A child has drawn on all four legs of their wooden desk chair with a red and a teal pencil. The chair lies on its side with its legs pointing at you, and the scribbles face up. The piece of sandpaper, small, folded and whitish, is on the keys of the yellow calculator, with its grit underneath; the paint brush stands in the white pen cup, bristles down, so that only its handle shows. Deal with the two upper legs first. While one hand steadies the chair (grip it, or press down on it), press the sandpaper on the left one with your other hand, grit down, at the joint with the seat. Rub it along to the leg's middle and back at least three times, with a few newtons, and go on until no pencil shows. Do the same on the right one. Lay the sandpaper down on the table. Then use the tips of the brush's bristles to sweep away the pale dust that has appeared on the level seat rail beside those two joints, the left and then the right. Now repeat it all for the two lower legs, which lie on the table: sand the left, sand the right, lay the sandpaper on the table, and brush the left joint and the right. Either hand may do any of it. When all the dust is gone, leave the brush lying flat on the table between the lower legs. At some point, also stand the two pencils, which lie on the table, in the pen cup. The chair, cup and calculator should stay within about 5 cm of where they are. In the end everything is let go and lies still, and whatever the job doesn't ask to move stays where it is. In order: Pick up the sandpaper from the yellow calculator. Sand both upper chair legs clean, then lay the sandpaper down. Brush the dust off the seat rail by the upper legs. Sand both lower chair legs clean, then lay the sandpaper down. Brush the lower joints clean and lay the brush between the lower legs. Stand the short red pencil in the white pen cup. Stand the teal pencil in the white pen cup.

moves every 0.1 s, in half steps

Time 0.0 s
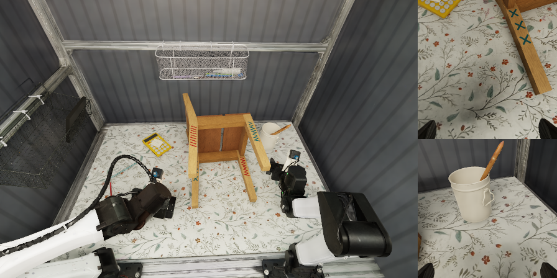C547 R582668378517526595598506481094 L458661333507572569598507483094

L492506527500502500500
L483512557502504500500
L484512555
L493510562504512500500
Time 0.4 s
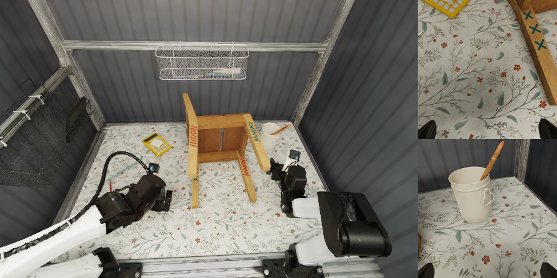C547 R582668378517526595598506481094 L454663339505573568599507485094

L500506570504516498500
L491508588506516498500
L499506568506516498500
L505502569508518497500
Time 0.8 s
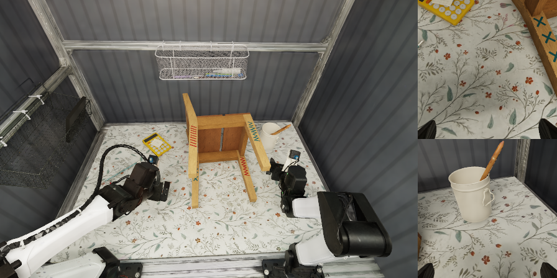C547 R582668378517526595598506481094 L450666349505574567598508484094

L502500574508518495500
L493506590508516497500
L498496576510514497500
L506482581514518495494
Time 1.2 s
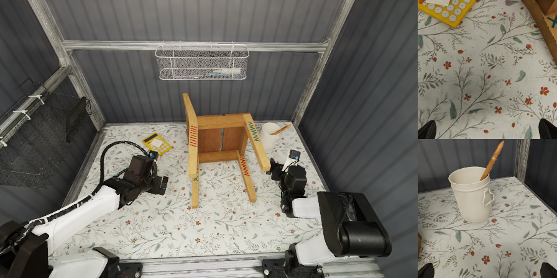C547 R582668378517526595598506481094 L447672358508576564597508479092

L505474593519516493494
L494476606517514493500
L499480586516514495500
L499480584516514495500
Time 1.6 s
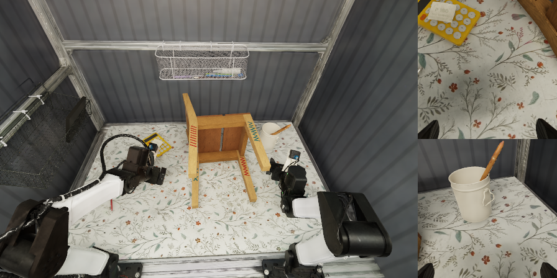C547 R582668378517526595598506481094 L444674370511575565597507476088

L497480590516516495500
L490484606514514495500
L493484586514512497500
L495484582514512497493
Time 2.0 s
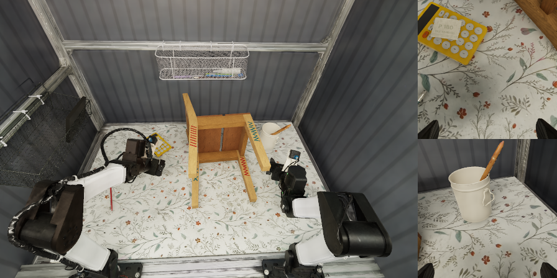C547 R582668378517526595598506481094 L441676381514574566596506473087

L493486586514514497492
L486490603514512497500
L487490583512510497500
L490492579512512497500
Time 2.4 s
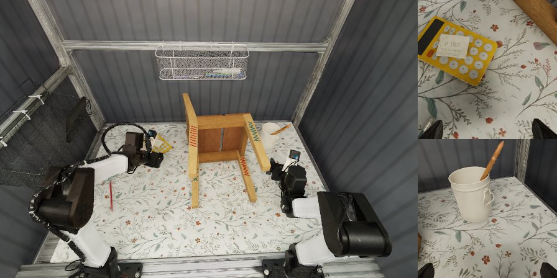C547 R582668378517526595598506481094 L439677392516573566595506470081

L491492584512514497500
L486498599512514497500
L488498579510512499500
L490502575510512499500
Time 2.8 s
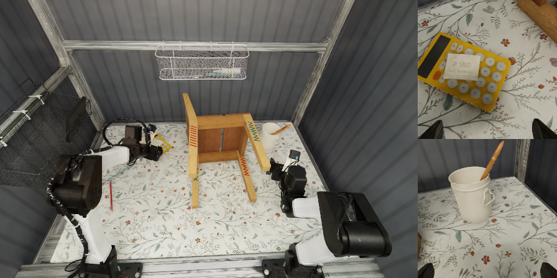C547 R582668378517526595598506481094 L436680404519572567594506467081

L492502574510512499500
L490504577510512497500
L489508567508510497500
L492504550506508498500
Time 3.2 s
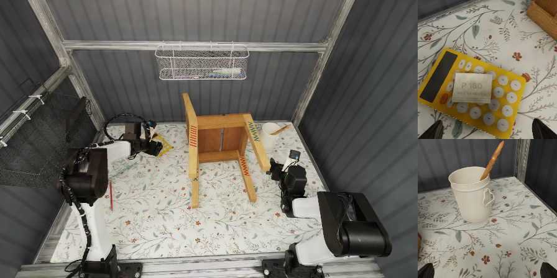C547 R582668378517526595598506481094 L434682413521571567593506464081

L499504542506508498500
L501504536506508498500
L499508532504508498500
L498510528504508498500
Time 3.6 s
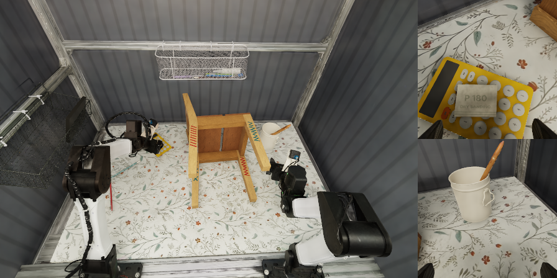C547 R582668378517526595598506481094 L434684418523570568592506462081

L496508528504506498500
L498506526504506498500
L498506528504506498500
L498506526504506498500
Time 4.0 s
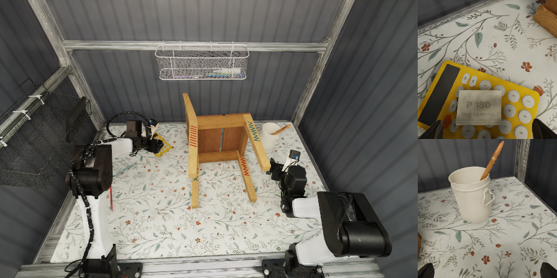C547 R582668378517526595598506481094 L433685421524570568592506461081

L498504520504504498500
L499502514
L499498512
L499496512
L499496512
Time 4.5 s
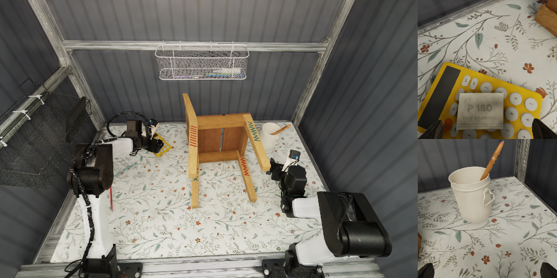C547 R582668378517526595598506481094 L433686422525570567592506460081

L499496512
L499496510
L500498506
L500496504
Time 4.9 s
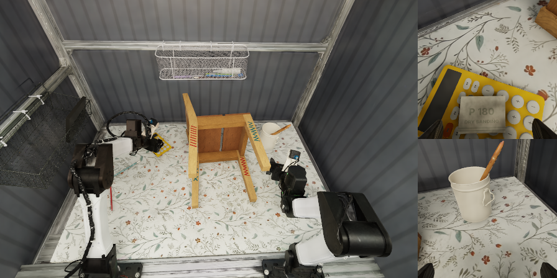C547 R582668378517526595598506481094 L433686423526569568591506459081

L500496502
L500498502
hold
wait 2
L501512510500502500500
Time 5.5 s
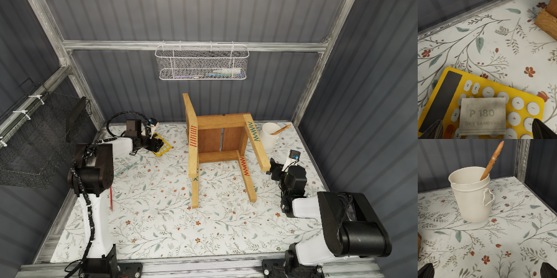C547 R582668378517526595598506481094 L433686423526568568591506459081

L503526518500504500500
L502536520
L503542514500504500500
L504534506
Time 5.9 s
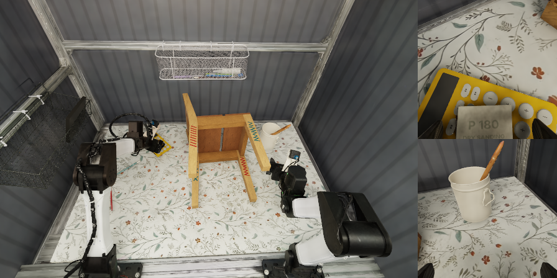C547 R582668378517526595598506481094 L434692426527569567590506458081

L502522506
L502510506502502500495
L500510502500502500495
L500510498500500500492
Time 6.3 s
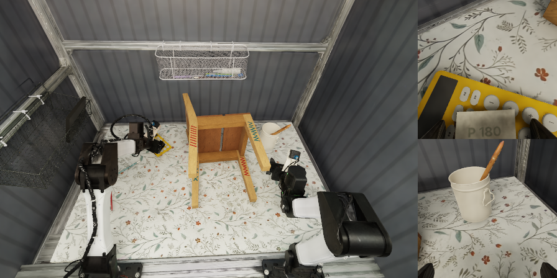C547 R582668378517526595598506481094 L434693427527567568590507457075

L500510496498500500492
L500512494498500500492
L500512494496500500492
L500512494496500500492
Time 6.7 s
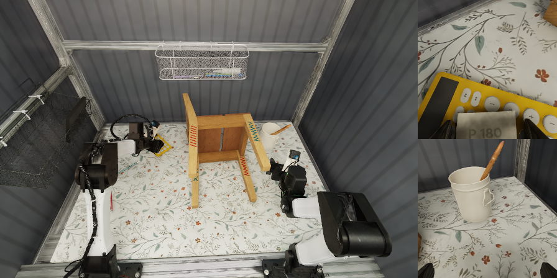C547 R582668378517526595598506481094 L434693427528567569590507457063

L500512494496500500492
L500510494496500500492
L498510494496500502492
L500510494496500502492
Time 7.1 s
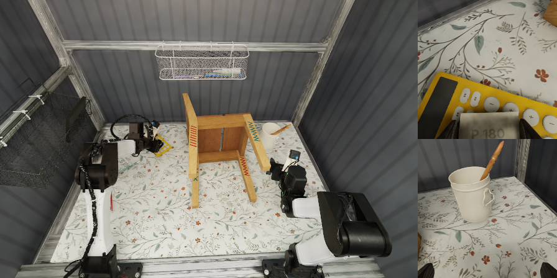C547 R582668378517526595598506481094 L434693427528567569590507457055

L500510494496500500495
L498510494496500502495
L498496494496500502506
L498482494
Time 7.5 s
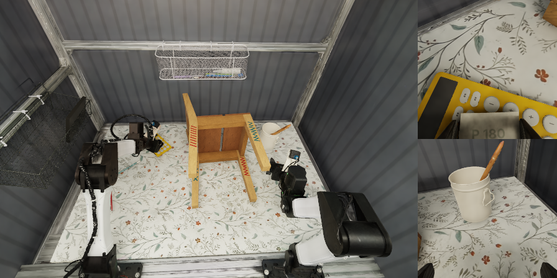C547 R582668378517526595598506481094 L434693427528567569590507457055

L498468494
L498454494
L500454494
L500454496
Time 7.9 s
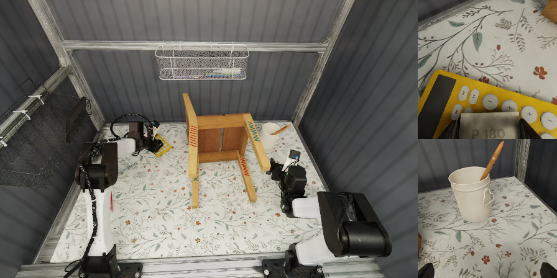C547 R582668378517526595598506481094 L434693426528569566590506456055

L500456498
L500454500
L500454500
L500456504506498498500
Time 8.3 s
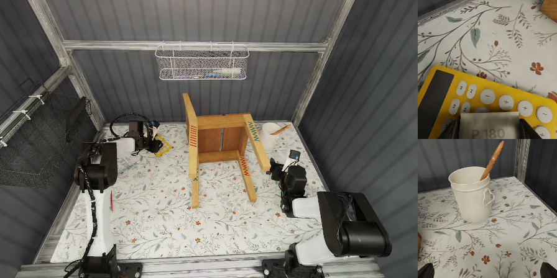C547 R582668378517526595598506481094 L434693425528571565590505456055

L499458510510498499500
L499466512510498499500
L499480510508498501500
L499490508
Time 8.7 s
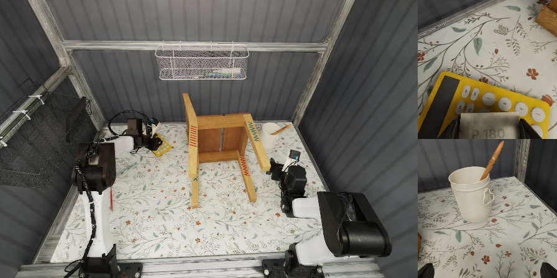C547 R582668378517526595598506481094 L434688425528570566590506456055

L499496508
L500496506
L502498504
hold
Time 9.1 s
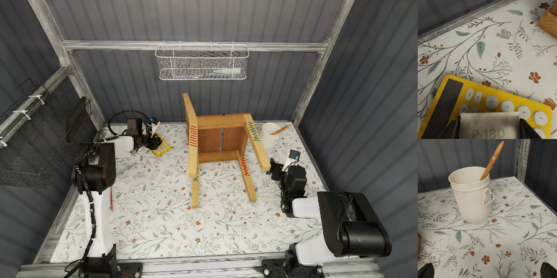C547 R582668378517526595598506481094 L433687426527568568590507457055

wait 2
L500504498
L500504498
L500504498
L500504498
L500504498
L500504498
L508502471504500496500
L519498443509500493500
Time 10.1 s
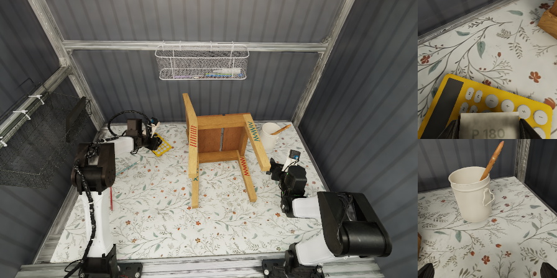C547 R582668378517526595598506481094 L433688424527568568590507458055

L524492420513498491500
L532474426521498490500
L537460435529500490500
L529464466525500492500
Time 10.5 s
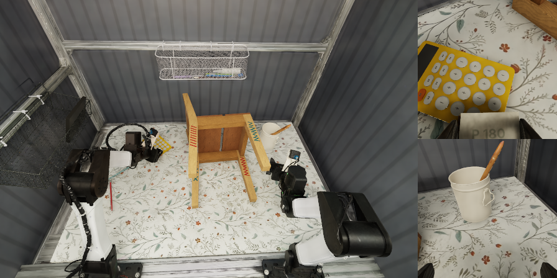C547 R582668378517526595598506481094 L437689410529565570591505459055

L525468466523498492500
L525472458523496492500
L532480430521496492500
L526480454519498493500
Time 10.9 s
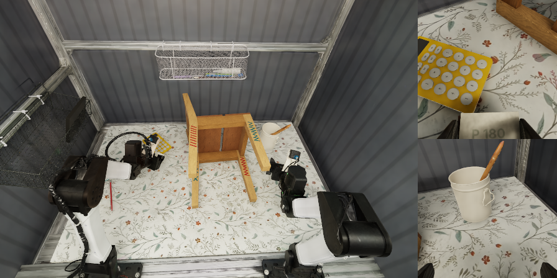C547 R582668378517526595598506481094 L441686398531558576591505460055

L525474460521496494500
L524472456523494492500
L531478432521494492500
L526478454517496493500
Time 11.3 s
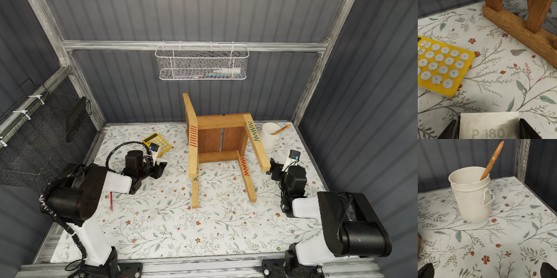C547 R582668378517526595598506481094 L446685388532551580592504461055

L523474460519496493500
L524474454519494491500
L529482432519492491500
L526484452515494493500
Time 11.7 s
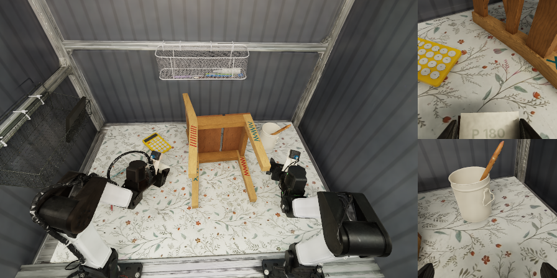C547 R582668378517526595598506481094 L450683380532546583592504462055

L523478458517492493500
L524476454517490493500
L529480434517488493500
L522484454512492495500
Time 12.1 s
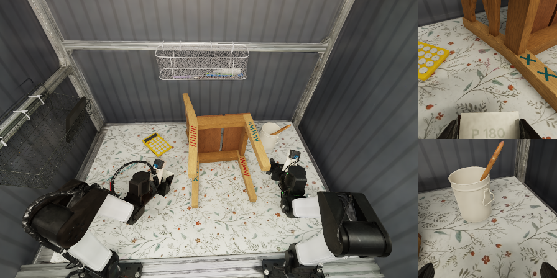C547 R582668378517526595598506481094 L457681368533539586592504462055

L519484457513488493500
L522482454513486493500
L533486434513486493500
L520488455508486495500
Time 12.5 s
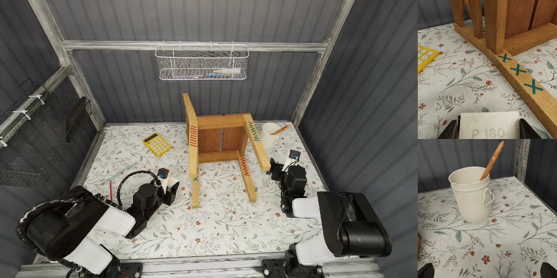C547 R582668378517526595598506481094 L463679360534535588593504463055

L513488461508482495500
L517490457508480495500
L533494438506482496500
L517496457504482498500
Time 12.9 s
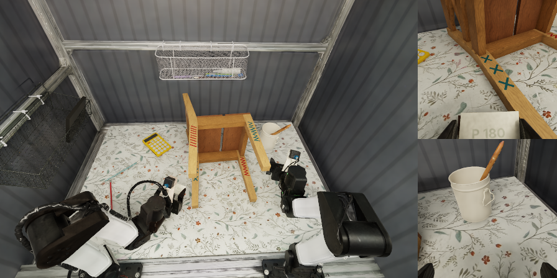C547 R582668378517526595598506481094 L472677350533529590593503464055

L511496467502476498500
L515504465498474500500
L538508451496476502500
L525508468498480504500
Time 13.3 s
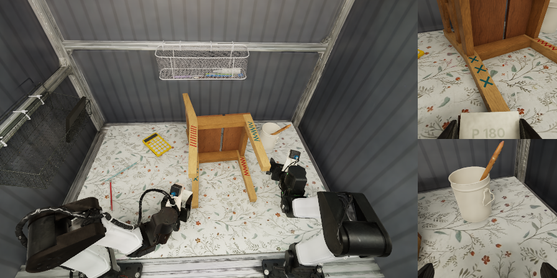C547 R582668378517526595598506481094 L478675343530528591595500469055

L522514478494476506500
L526526478489474511500
L551528468487474511500
L532532474489480513500
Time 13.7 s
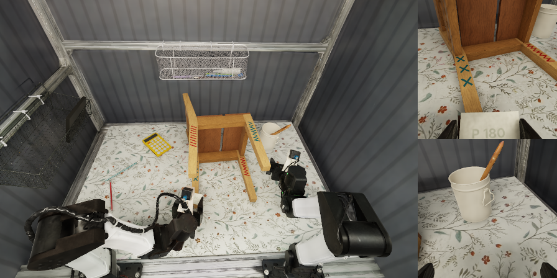C547 R582668378517526595598506481094 L489672339526528592597495475055

L523544488483476517500
L526552496478474520500
L550548498474476520500
L554554504468478520500
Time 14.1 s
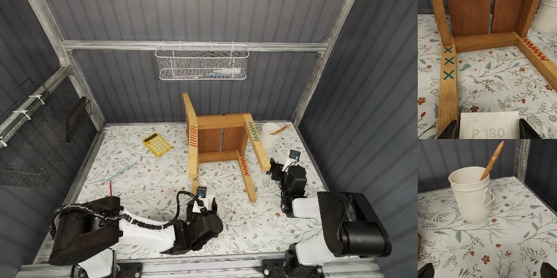C547 R582668378517526595598506481094 L500673338518536591598493483055

L543566511464478523500
L527572514464480523500
L522582520460484523500
L514586527458484523500
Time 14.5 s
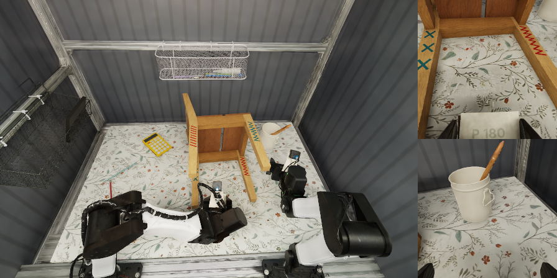C547 R582668378517526595598506481094 L513678342510551585599492494055

L514580529460486521500
L506580523464488519500
L497580514470490518500
L491576509474492518500
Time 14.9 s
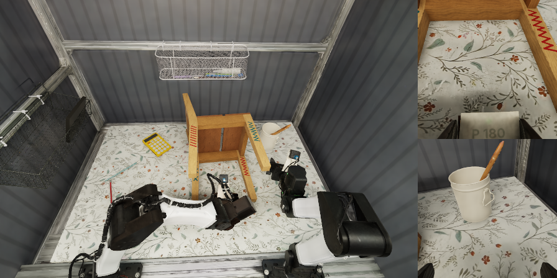C547 R582668378517526595598506481094 L518684347504563578600492501055

L489570507478494518500
L489560507481494517500
L488550505485496515500
L484550501489496515500
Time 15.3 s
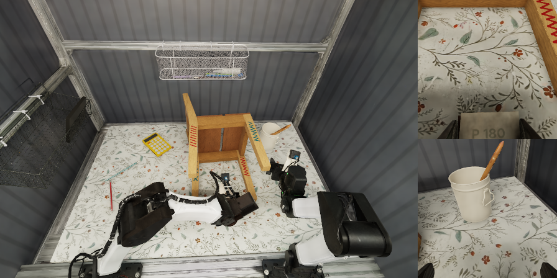C547 R582668378517526595598506481094 L519688349502567574600493503055

L480554498491498515500
L480556498493498515500
L482556499493498515500
L482552501495498514500
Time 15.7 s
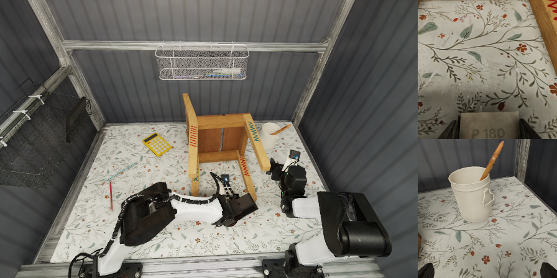C547 R582668378517526595598506481094 L519691348501569573600494504055

L482546501495498514500
L482540501495498512500
L482538501495498512500
L480538500495498512500
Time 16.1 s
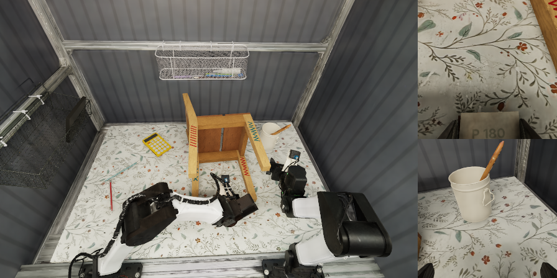C547 R582668378517526595598506481094 L519692348501569573600494504055

L480540500495498514500
L482536499495498512500
L486524497497500510500
L490508497498500506500
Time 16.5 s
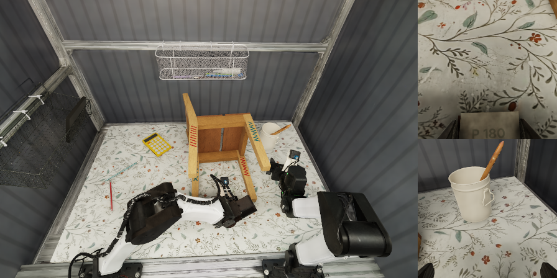C547 R582668378517526595598506481094 L517696349498570572600498505055

L494500498
L496500498
L496500498
L496500498
L496500498
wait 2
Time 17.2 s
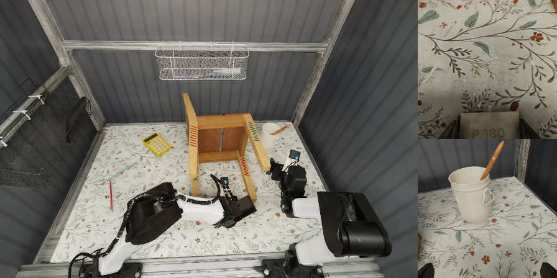C547 R582668378517526595598506481094 L517697349497570571600499505055

hold
hold
hold
L502498500500500498524
L502498500500500498524
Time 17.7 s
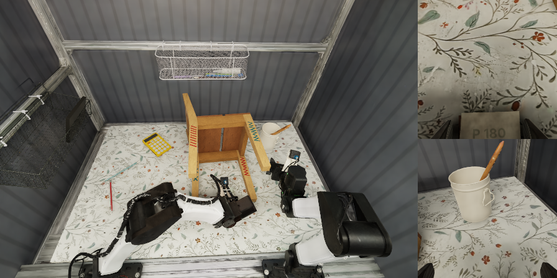C547 R582668378517526595598506481094 L517697349497570571600500505064

L502498500500500500515
hold
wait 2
R485522487502504498500 L499472492502506498500
R470544474504508498500 L493446483504510498500
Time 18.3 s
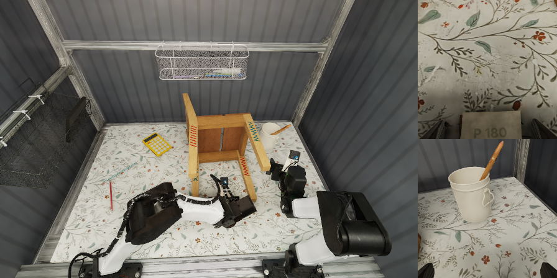C547 R582669377518526595598506480094 L516697348496570571600500505078

R472544474504508498500 L493446483504510498500
R467526467510510499500 L488432473508516497495
R465494467520514500500 L483432461510520497495
R447496458522514500500 L472434446512526497500
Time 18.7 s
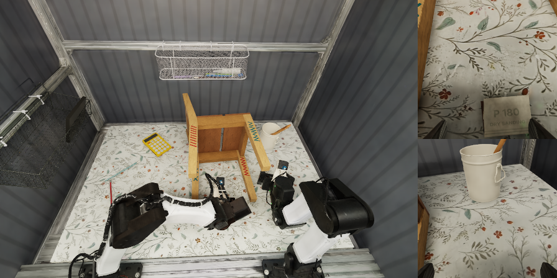C547 R573678372518528594598503481094 L512691345499570571600502500074

R467496467518514499500 L489440461512522495500
R473490466516516501494 L487446465515522491494
R467480463518516503494 L477456462515524491494
R448486452514512503500 L458464450515528493500
